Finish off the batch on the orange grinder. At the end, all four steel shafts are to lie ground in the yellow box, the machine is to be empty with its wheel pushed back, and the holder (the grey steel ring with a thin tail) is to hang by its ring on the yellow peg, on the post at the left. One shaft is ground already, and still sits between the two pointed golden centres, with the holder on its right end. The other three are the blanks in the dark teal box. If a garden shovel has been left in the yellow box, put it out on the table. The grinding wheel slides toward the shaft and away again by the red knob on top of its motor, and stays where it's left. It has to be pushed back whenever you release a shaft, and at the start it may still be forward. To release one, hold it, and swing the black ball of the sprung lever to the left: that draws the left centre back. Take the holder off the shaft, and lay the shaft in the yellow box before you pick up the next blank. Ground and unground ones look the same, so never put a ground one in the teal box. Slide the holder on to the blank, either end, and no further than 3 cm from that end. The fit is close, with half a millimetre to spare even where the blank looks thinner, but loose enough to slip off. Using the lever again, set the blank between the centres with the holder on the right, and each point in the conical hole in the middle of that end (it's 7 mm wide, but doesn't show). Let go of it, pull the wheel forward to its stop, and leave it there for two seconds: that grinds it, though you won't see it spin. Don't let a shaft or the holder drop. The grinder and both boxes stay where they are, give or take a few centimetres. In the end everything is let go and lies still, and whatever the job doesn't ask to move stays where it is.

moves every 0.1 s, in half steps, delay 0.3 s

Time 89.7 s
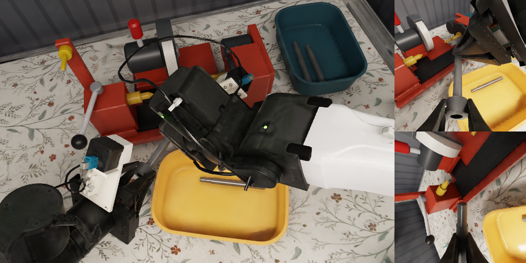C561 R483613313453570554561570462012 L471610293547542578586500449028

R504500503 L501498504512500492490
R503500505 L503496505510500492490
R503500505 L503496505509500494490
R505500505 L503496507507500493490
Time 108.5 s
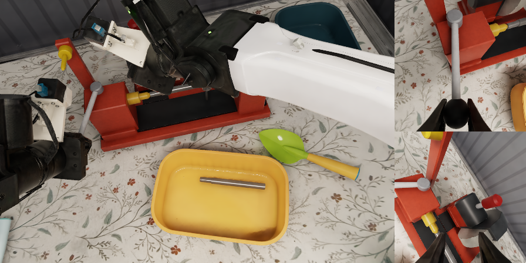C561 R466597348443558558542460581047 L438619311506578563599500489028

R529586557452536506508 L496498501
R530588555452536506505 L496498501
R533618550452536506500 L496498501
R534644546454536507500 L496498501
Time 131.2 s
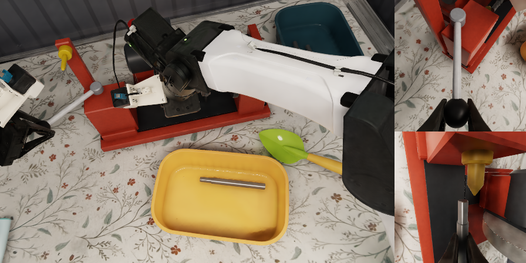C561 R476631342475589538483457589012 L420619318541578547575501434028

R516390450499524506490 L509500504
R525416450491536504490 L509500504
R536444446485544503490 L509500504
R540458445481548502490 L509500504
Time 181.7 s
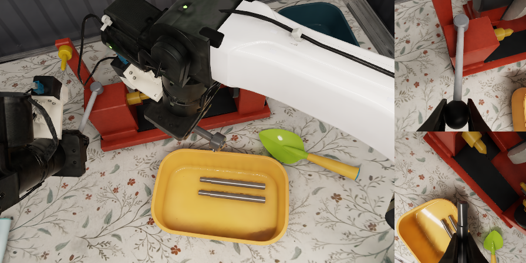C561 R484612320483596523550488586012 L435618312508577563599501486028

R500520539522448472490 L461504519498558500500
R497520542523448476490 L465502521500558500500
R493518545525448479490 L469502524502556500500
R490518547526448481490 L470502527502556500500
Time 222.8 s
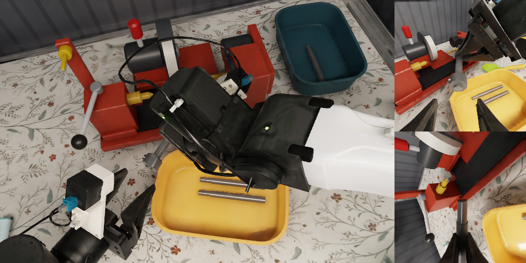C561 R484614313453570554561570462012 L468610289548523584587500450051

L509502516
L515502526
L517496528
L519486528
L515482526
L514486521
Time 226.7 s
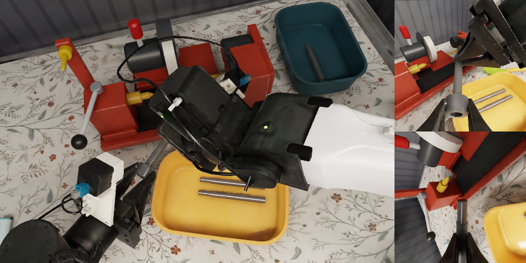C561 R483613313452570553560570462012 L470611292547524585587500451028

L487508483
L485516485
L486518487
L487518491
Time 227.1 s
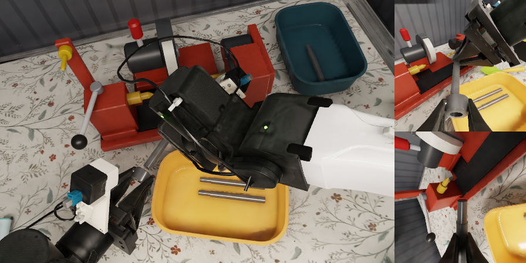C561 R483613313453570554560570462012 L470609290549522584586500449028

L489518496
L491516496
L491516496
L489514496
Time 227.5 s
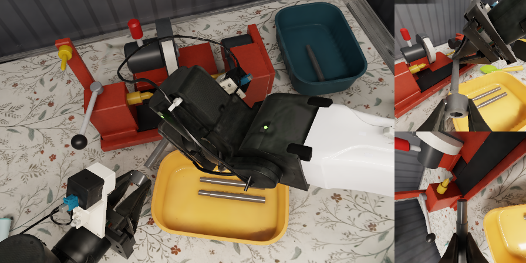C561 R483613313453570554560570462012 L469609289550522584586500449028

L490510498
L492504500
L496500501
hold
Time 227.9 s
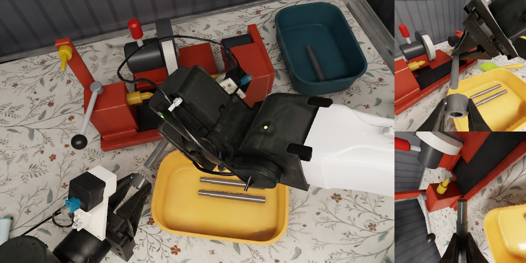C561 R483613313453570554560570462012 L469611288550523584586500449028

L498498502
L500496502
hold
hold
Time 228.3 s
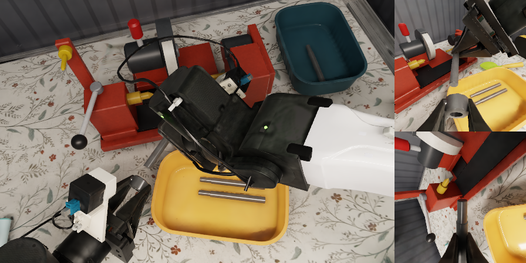C561 R483613313453570554560570462012 L469611288549524584586500449028

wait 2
L492498500498496500490
L484498501498492502490
R500502498500496498490 L462498498493482503490
R501506494499490496490 L443502499487474503490
R504512489496476491490 L425502495482464507490
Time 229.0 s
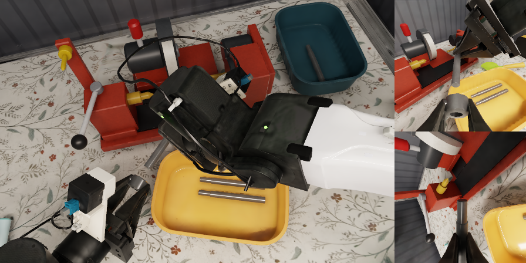C561 R483613313453570554561570462012 L467610288547523585587500451028

R508518479495462487490 L418504491478460506490
R511522476493450484490 L421500488476458505490
R514522470493444482490 L421498486476458505490
R511522466494440480490 L435502487476466505490
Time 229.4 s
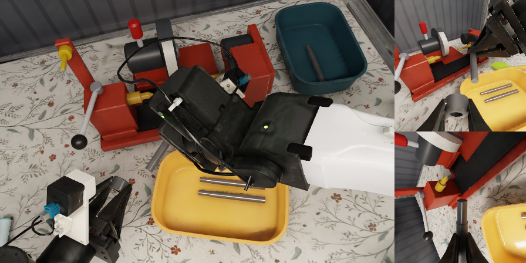C561 R484615312451573548567567466012 L457609286533527590594501466028

R510522461496438481490 L447506489481472504490
R510520461496436481490 L467508491485482503490
R510520463498436481490 L481504494490488500490
R509518467498436481490 L490498498494492499490
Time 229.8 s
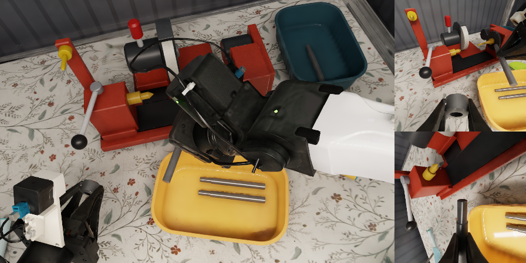C561 R486618309449579535578560480012 L449608285519533592598501479028

R504518468500436482490 L494490501496494497490
R502518470500436482490 L496486501
R504526468500436480490 L498486502
R509530467500436480490 L500490502
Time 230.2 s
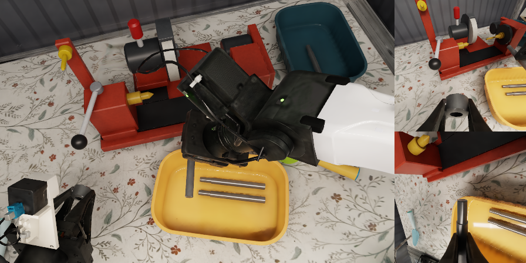C561 R490621305450584520586550504012 L447610284514537592599502484028

R511530467502436480490
R512528470504438480490
R512526470504438480490
R510526469506438483490
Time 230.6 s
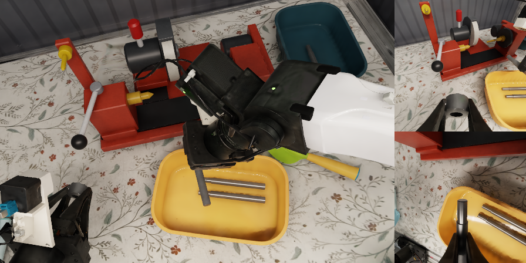C561 R491624302454589510587542526012 L447608284514537592599501485028

R511526467506438483490
R511528467506438483490
R511528467506438483490
R509528465508436483490
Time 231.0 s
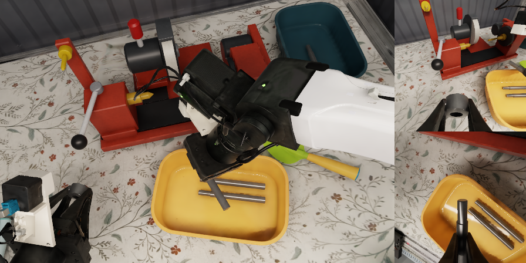C561 R494627300461592504580532550012 L446608284513538592599501485028

R511528466509436484490
R513530468511436484490
R517534469511438484490
R519538467514438482490
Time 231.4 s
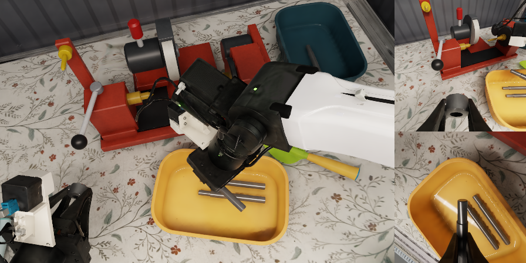C561 R495630297468595499563522575012 L446608284513538592599501485028

R524544464512438482490
R524544464513440484490
R521542469513442486490
R515550475512452490490
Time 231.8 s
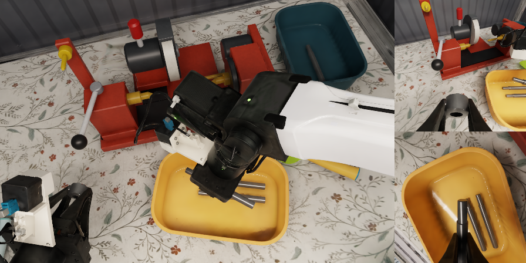C561 R497633294473596500544513589012 L446608284513538592599501485028

R510554482509462496490
R505542487505474497490
R500540490502484498490
R493538493500488500490
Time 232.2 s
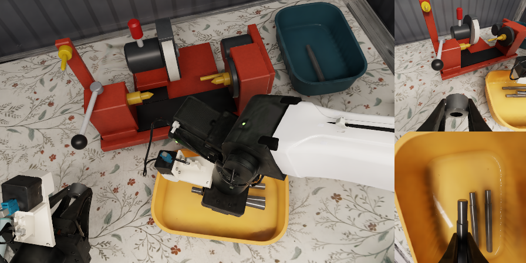C561 R500641291479598500522504597012 L446608284513538592599501485028

R498548489498492500490
R503550486495492497490
R502540488495494495490
R500536488495494495490
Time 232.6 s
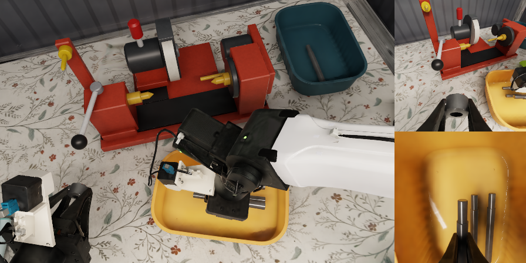C561 R499644291477597503519502598012 L446608284513538592599501485028

R502534488495494495490
R505538485493494494490
R508542483493494493490
R508536483493494494490
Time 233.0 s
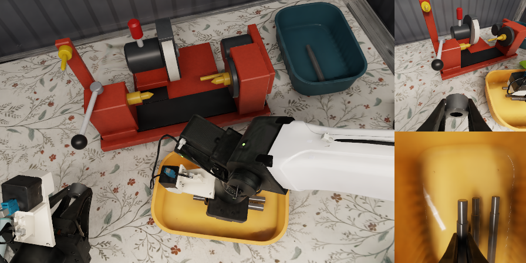C561 R498647292476597503519501598012 L446608284513538592599501485028

R507532485493494494490
R507530485493494494490
R505528485493494494490
R508526483493494493490
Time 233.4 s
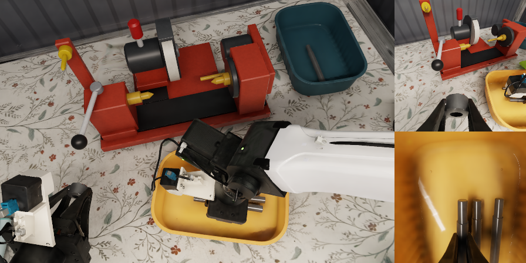C561 R499649292477597503519501598012 L446608284513537592599501485028

R509524484491494492490
R509522484491494492490
R510522482491494492490
R509522484491494492490
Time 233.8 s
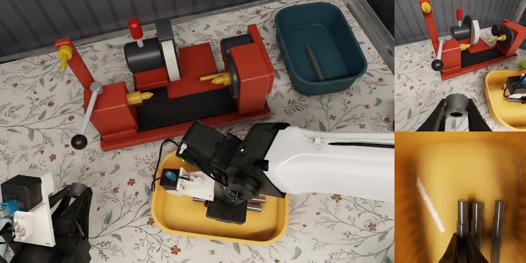C561 R498650292476597504519501598012 L446608284513537592599501485028

R508518483493496494490
R507512485495496497490
R505504487
R502502490
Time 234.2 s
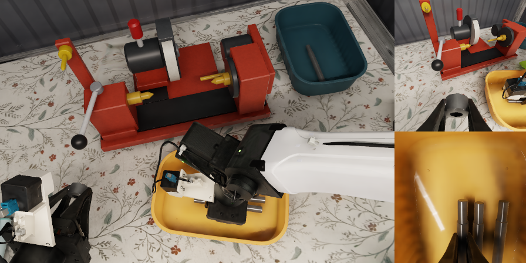C561 R499652291478598502517502598012 L446608284513537592599501485028

R501500496
hold
hold
hold
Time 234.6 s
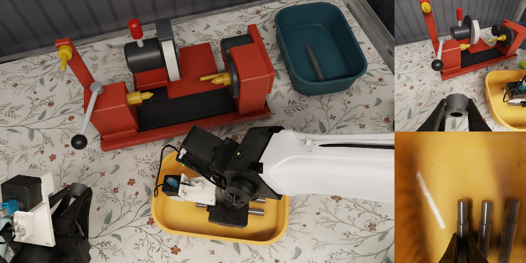C561 R499653290479598500516503599012 L446608284513537592599501485028

hold
R500500500500502500505
hold
hold
hold
